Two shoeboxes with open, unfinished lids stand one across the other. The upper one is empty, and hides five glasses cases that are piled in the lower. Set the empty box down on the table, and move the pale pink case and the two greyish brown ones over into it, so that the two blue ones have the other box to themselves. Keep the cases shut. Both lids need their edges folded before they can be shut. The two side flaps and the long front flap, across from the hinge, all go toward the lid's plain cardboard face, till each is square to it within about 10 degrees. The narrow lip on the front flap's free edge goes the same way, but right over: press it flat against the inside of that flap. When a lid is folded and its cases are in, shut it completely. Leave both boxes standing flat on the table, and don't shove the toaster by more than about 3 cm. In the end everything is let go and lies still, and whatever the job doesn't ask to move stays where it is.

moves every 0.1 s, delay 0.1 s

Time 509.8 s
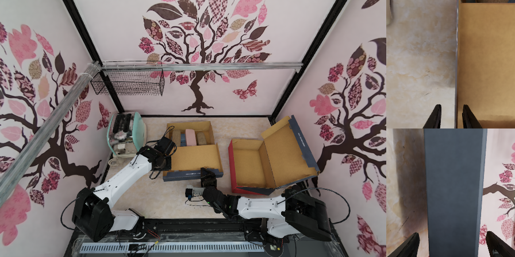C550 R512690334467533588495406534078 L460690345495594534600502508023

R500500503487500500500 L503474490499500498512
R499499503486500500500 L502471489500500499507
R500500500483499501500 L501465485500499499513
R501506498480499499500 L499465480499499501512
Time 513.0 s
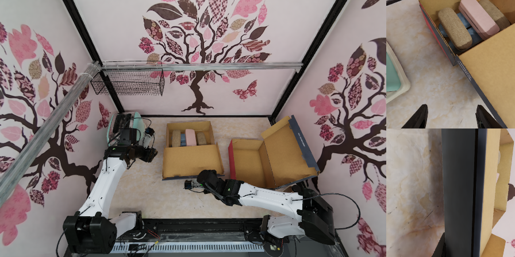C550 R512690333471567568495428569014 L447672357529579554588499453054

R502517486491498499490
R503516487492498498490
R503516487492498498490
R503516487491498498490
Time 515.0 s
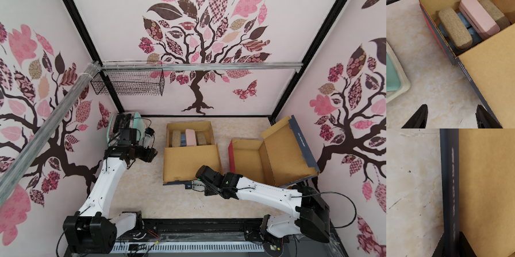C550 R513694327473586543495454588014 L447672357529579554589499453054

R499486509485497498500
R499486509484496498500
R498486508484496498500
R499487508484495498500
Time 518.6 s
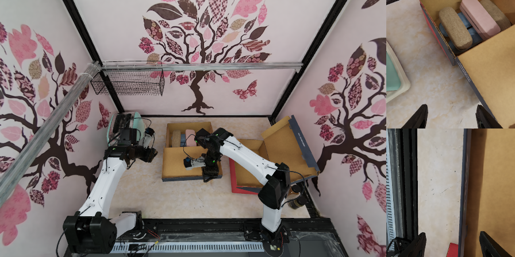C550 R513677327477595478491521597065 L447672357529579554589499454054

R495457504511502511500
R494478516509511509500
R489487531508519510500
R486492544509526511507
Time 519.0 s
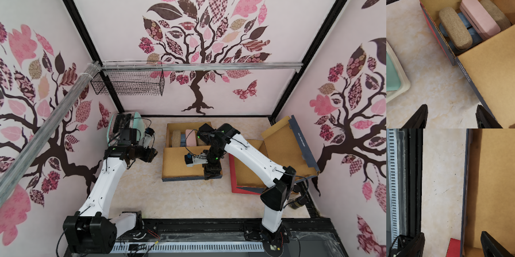C550 R514670327474595481492518598066 L447672357529579554589499454054

R482495551509530512507
R479498554509531512507
R477500556509532512500
R477501558509533512505
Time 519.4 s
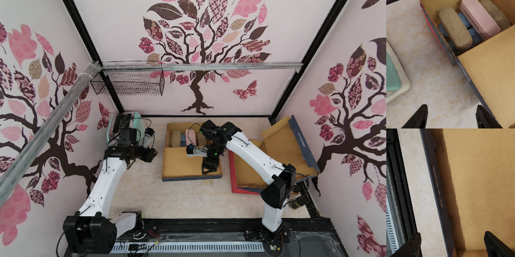C550 R513673337468594488516518597075 L447672357529579554589499454054

R478499560509533512500
R478497561510534512505
R479496563510534511500
R480495563511534510500
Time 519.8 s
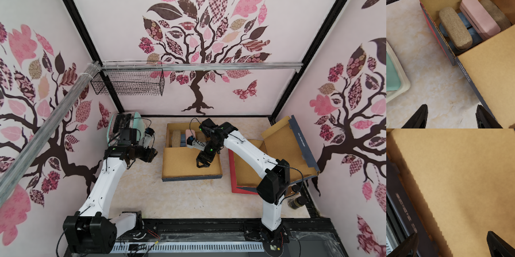C550 R510679348463593496542521589081 L447672357529579554589499454054

R481494564511534510500
R481491565512535511500
R480486567514535512500
R480483569514535512500
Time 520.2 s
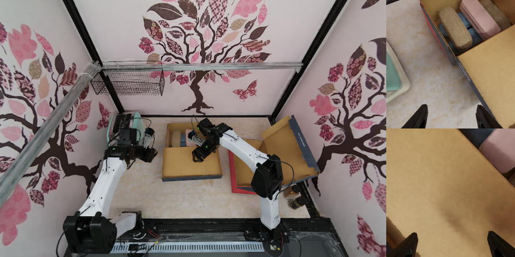C550 R507687358464593504565522573082 L447672357529579554589499454054

R480482570515536512500
R481482570514536512500
R482483569514536511500
R484487568513534510500
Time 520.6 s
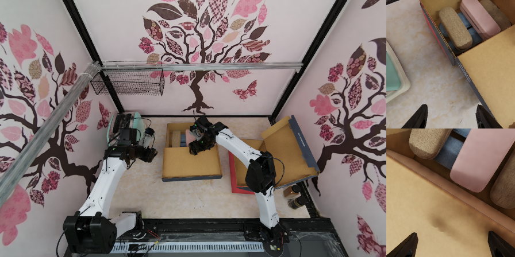C550 R503690372464592517583524550082 L447672357529579554589499454054

R486491562512532509500
R490492555511528508500
R491480543512522508500
R491476538513519508500
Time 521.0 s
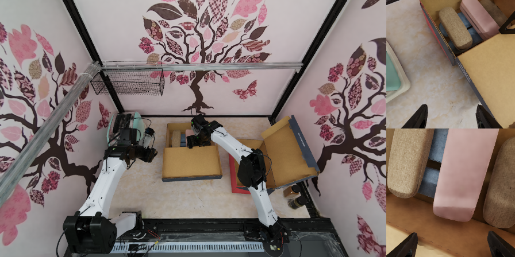C550 R501695382468591524592524532082 L447672357529579554589499454054

R491476536513517508500
R489473537514516508500
R488471537514514509500
R489470536514514508500
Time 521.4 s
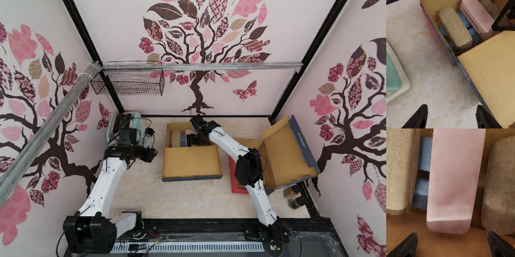C550 R501698386470592527595524521082 L447672357529579554589499454054

R491471533513513508500
R491471533513513507500
R492472531513512507500
R493471529513510507500
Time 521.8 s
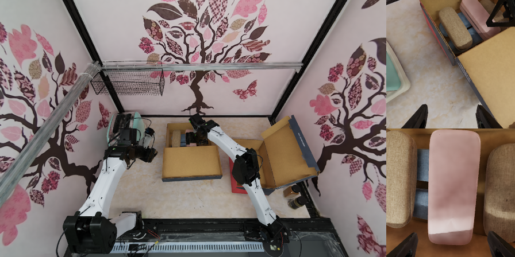C550 R499698390471591530596525515082 L447672357529579554589499454054

R494471525513509506500
R494469524513508506500
R493468525514507507500
R492469525514507507500
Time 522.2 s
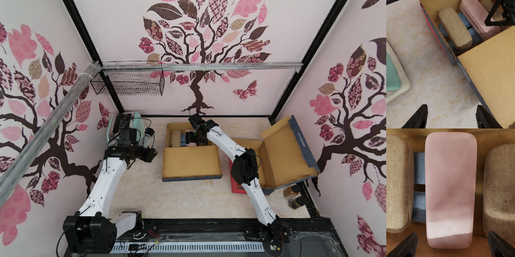C550 R500699390473592529596525512082 L447672357529579554589499454054

R492469525514506507500
R492470523513505507500
R492473520512504506500
R493479514509502505500
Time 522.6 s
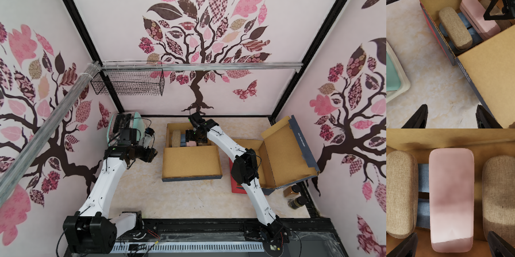C550 R499695394472589537596527510082 L447672357529579554589499454054

R495484509507501504500
R496487505504500503500
R498489502503499502500
R500491499
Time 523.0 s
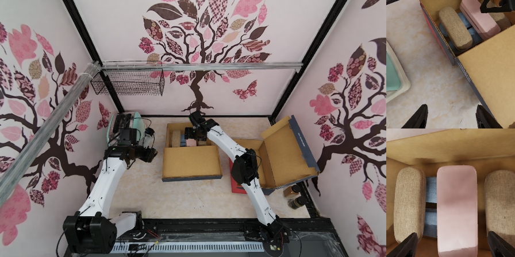C550 R498694396470586541595529509082 L447672357529579554589499454054

R500492498
R500494498
R500499497
R501504497
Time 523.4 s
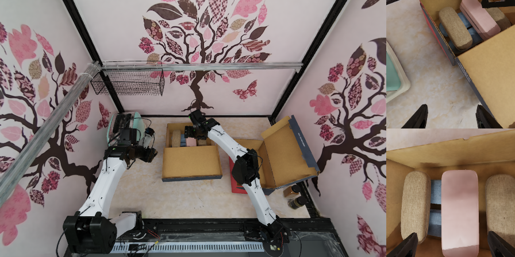C550 R498690397469585543595530510082 L447672357529579554589499454054

R501507497
R500506498
R500504499
R500503499
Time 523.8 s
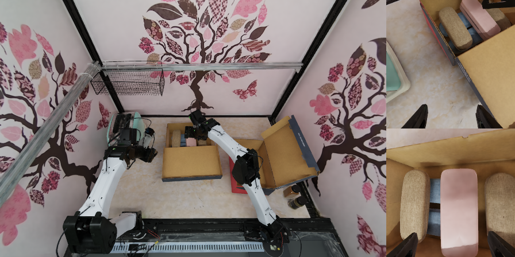C550 R498691396469585543595530510082 L447672357529579554589499454054

R500503499
R500503499
R500503499
R500503499
R498517502497500498500
R496532505496500497500
R495537506495500497500
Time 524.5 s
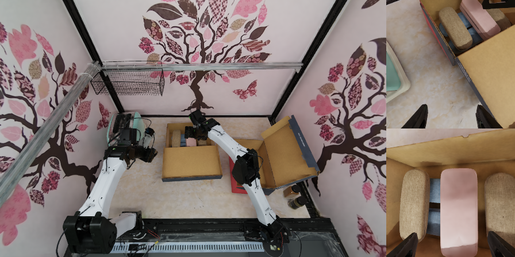C550 R498691396469585543595529511082 L447672357529579554589499454054

R494547507495500497500
R494550507496500497500
R493546508
R492545510
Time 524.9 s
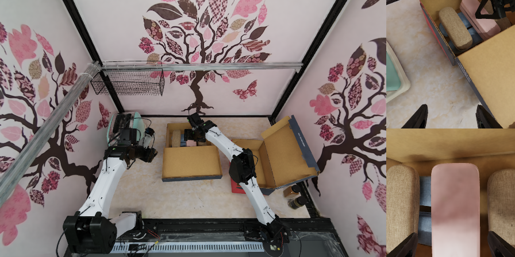C550 R497700398471587539596527510082 L447672357529579554589499454054

R494538508
R496531506
R497523503498500500494
R497518502499500500494
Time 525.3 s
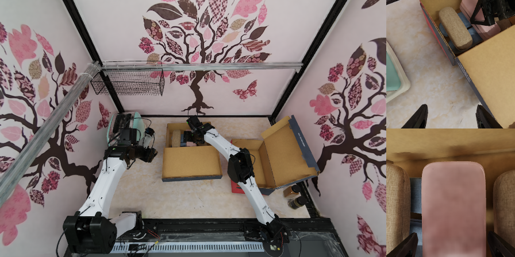C550 R496706399471587540596527510081 L447672357529579554589499454054

R497518501498500499488
R498519501498500499488
R499516501498500499488
R499510501499500500488
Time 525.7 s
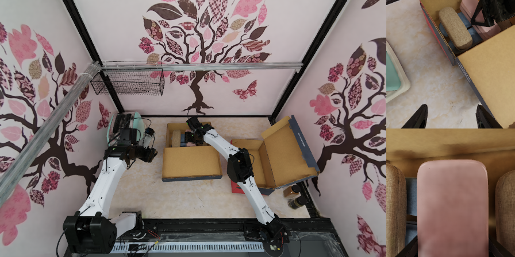C550 R496710399472588538596527509065 L447672357529579554589499454054

R499503501500500500488
R499503501500500500494
R499503501500501500494
R499486502502501501494
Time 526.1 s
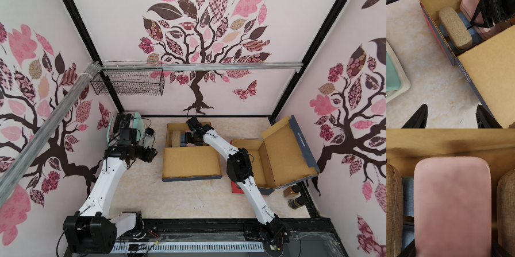C550 R495710399472588539596527509064 L447672357529579554589499454054

R500468502504501503504
R500448502508501505500
R500427502511500508500
R499428501511500508500
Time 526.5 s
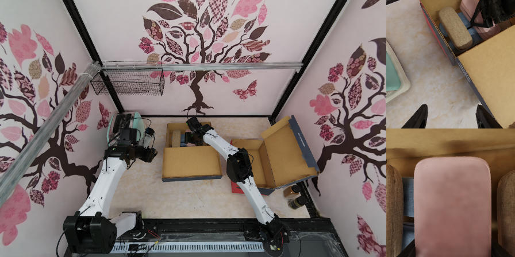C550 R495709400472588539596527509064 L447672357529579554589499454054

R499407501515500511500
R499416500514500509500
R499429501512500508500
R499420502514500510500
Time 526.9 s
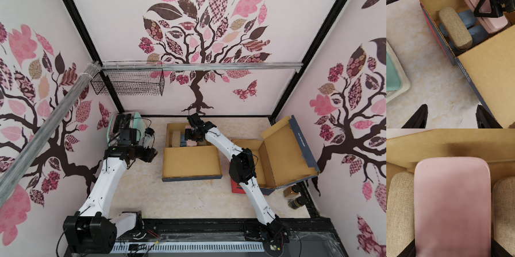C550 R495698400468584544595530511062 L447672357529579554589499454054

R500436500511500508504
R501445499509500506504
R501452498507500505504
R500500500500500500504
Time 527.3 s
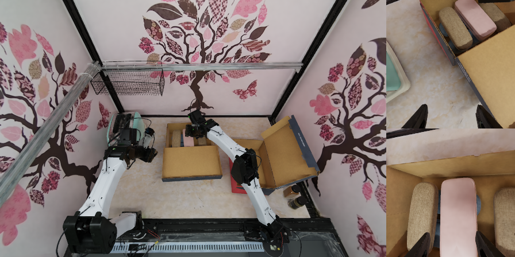C550 R494690401465580548593533513053 L447672357529579554589499454054

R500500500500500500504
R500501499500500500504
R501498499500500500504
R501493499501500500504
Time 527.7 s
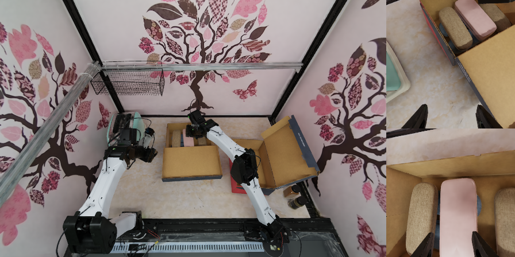C550 R494691401465580548593533513044 L447672357529579554589499454054

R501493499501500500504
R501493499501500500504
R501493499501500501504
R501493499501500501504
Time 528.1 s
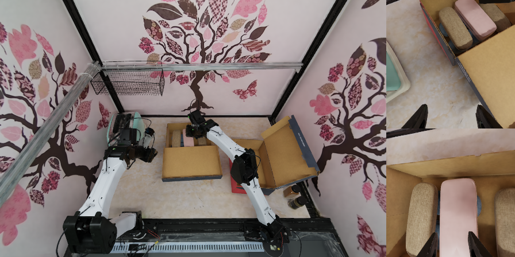C550 R494691401465580548593533513035 L447672357529579554589499454054

R501493498501500501504
R501493498501500500504
R501491498501500501504
R500488499501500501504
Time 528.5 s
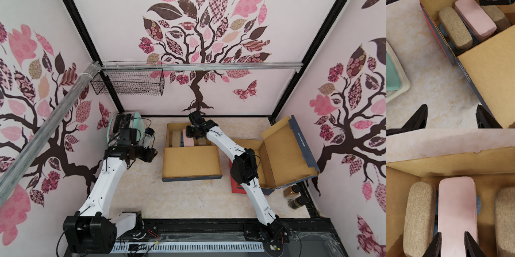C550 R494692401465581548594533513027 L447672357529579554589499454054

R501489499501500501504
R500489499501500501504
R500489500501500501504
R500490499501500501504
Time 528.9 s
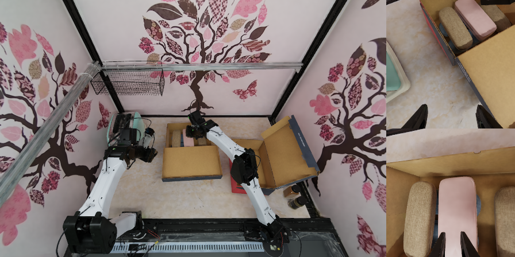C550 R494692401465581548594533513018 L447672357529579554589499454054

R500491500501500501504
R500494500501500501504
R500497500500500500504
R500500500500500500504
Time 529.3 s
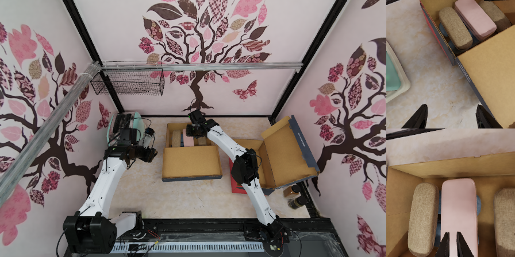C550 R494689401464580549593534513009 L447672357529579554589499454054

R500502500500500500504
R500505500499500500504
R500505500499500500504
R500505500499500499504
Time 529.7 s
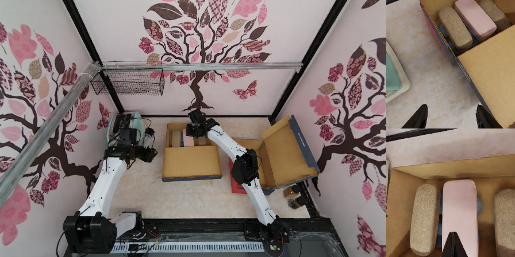C550 R494688401464579549593534513001 L447672357529579554589499454054

R500505500
R500505500
R499510500501500496521
R498516499502500492521
R498521499502499489534
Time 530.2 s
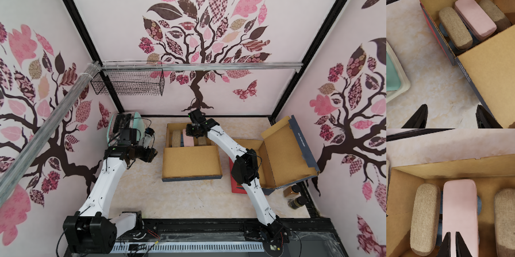C550 R494688401464579549593534513014 L447672357529579554589499454054

R497526498503499487521
R495531497502498485531
R495536497502499484521
R496541498501499483532
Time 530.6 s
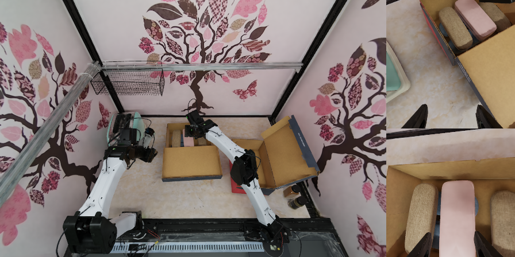C550 R493690401471580553596524516061 L447672357529579554589499454054

R498541498501499483521
R499532499501499486511
R501524499501500490500
R500525503501500493500
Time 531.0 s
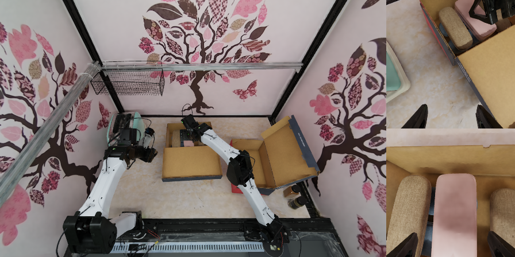C550 R493696400479582554598514517082 L447672357529579554589499454054

R499531505500500495500
R498531504499500495500
R498538504499500495500
R499541504498500495500
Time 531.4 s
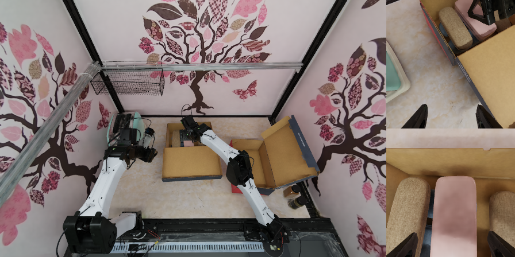C550 R492698401480581555598513517082 L447672357529579554589499454054

R499538505499500496500
R499534504499500496500
R500534504499500496500
R500534504498500496500
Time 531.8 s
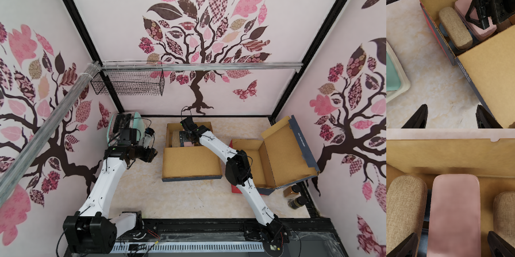C550 R492701402479581555598513518082 L447672357529579554589499454054

R501535504498500496500
R502536503498500495500
R501534504498500496500
R501531503498500496500
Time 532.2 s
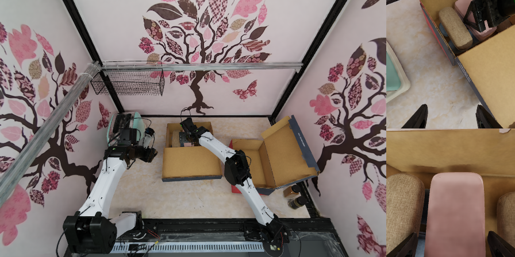C550 R491704402480581555598512518082 L447672357529579554589499454054

R502530502498501496500
R502526502498501496500
R502522502499501497500
R502521502499501497500
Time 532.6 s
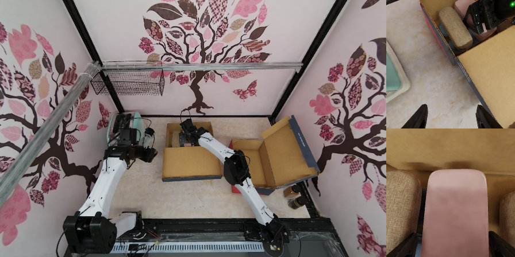C550 R491707402480582554598512518082 L447672357529579554589499454054

R502521502499501497500
R502520501499501497500
R503515501499500497500
R502506500
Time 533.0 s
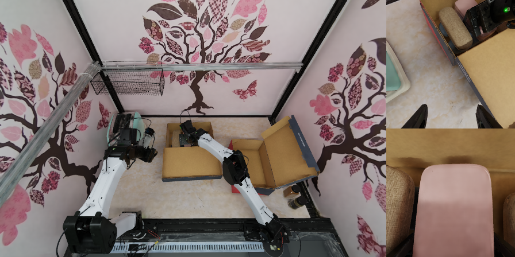C550 R491711403482582554598510517082 L447672357529579554589499454054

hold
hold
hold
hold
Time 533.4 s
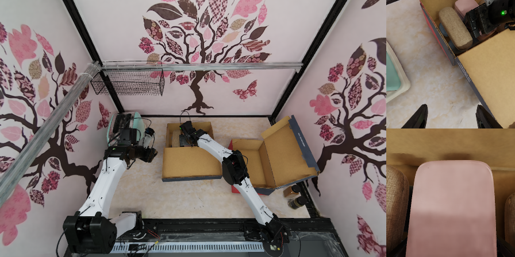C550 R492713403483583554598509517082 L447672357529579554589499454054

R500497500
R500496500
R500496500
R499496500
R499496500
R500496500
R500495500500500501493
R500494500500500501493
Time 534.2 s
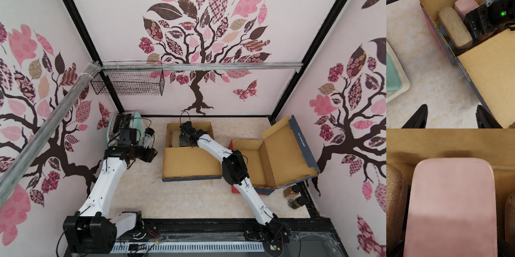C550 R492713403483583554598509517081 L447672357529579554589499454054

R499493500500500501486
R499494500500500501486
R498493500501500501486
R498494500501500501486
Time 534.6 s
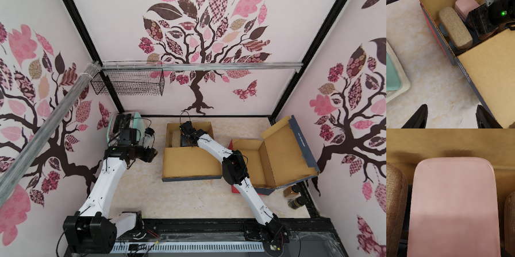C550 R492713403483583553598509518065 L447672357529579554589499454054

R499495500501500501493
R500495501501500501493
R499484501501500501493
R499473501502500502490
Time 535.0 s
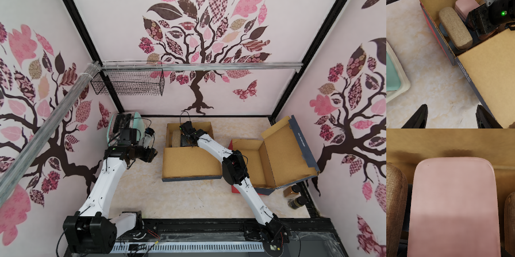C550 R492713403483583553598509517064 L447672357529579554589499454054

R499460501504500503490
R498451503506500505490
R498438502509500507490
R496423504513500510490
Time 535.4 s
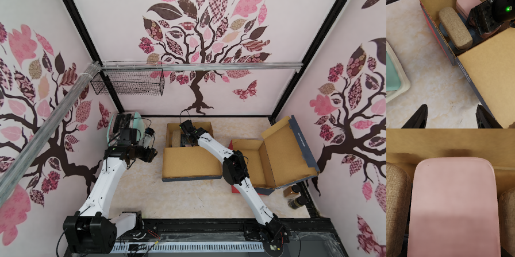C550 R493709402484584552598508517064 L447672357529579554589499454054

R495428505513500510490
R496424506515500511486
R497430505515500510486
R498452502510500507493
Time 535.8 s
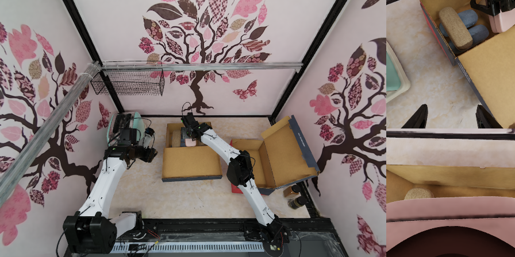C550 R492690403478576561597514518061 L447672357529579554589499454054

R497467503508500505493
R497477504506500504493
R497482504506500503490
R497482504505500503490
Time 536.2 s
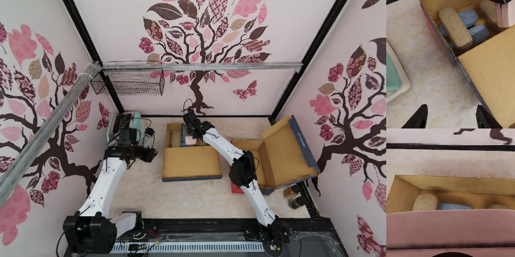C550 R492685403476574563597516519061 L447672357529579554589499454054

R497482504505500503490
R498482503505500503490
R498483503505500503490
R498485502504500503490
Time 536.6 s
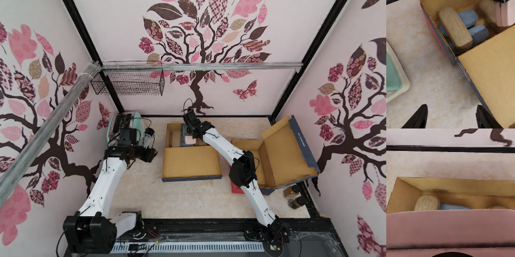C550 R492683403475572564597517519061 L447672357529579554589499454054

R499491501
hold
R500507499
R500509498
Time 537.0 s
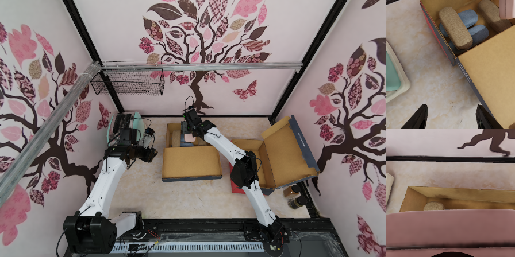C550 R491678404473568568596519520061 L447672357529579554589499454054

R500507499
R500504499
R500504499
R500504499
R500503500
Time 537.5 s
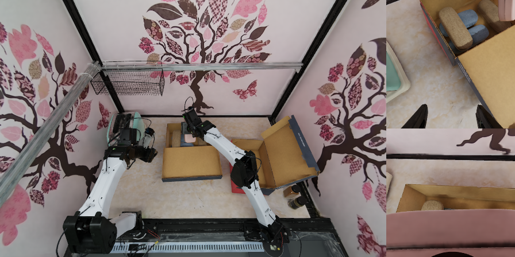C550 R492680404473569567596518520061 L447672357529579554589499454054

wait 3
R517486509502502502490
R535471518505503504490
R544465518505503504490
R551460519506504505490
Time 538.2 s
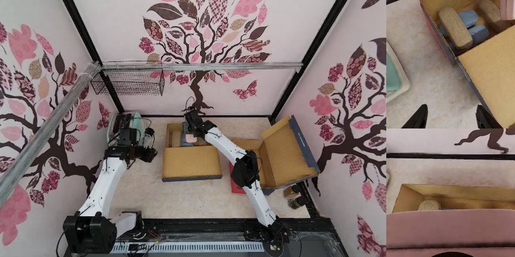C550 R495679405474570567597518518061 L447672357529579554589499454054

R546460516506503505490
R539471504503501503490
R537483496499499502490
R537492489496499501490
